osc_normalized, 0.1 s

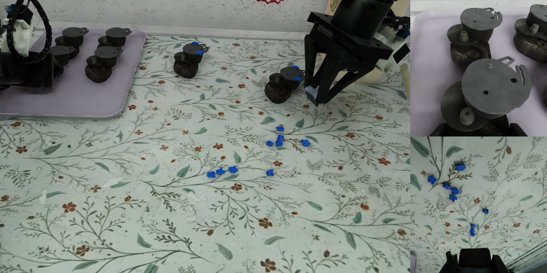R 288 -135 140, -9 27 -96, -94 -35 -1, 29. L 523 361 24, 85 -20 -49, -20 -98 5, 54. Camera -141 37 413, 76 -2 -65, -1 -100 3

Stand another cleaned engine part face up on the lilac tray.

[0.000, 0.000, 0.000, 0.000, 0.000, 0.000, 1.00, 0.005, 0.000, -0.003, 0.002, -0.018, -0.001, -0.57]
